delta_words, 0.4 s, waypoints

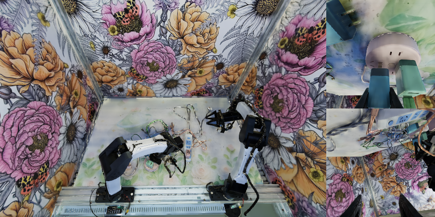R 292 717 508, -93 37 4, -15 -27 -95, 52. L -52 805 310, -37 91 17, -33 4 -94, 26. Camera 887, 1 76 64, 100 -1 0

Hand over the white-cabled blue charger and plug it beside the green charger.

R left 1 up 2 near 3 tipnear 2 open 1 L down 5 tipaway 0 close 26
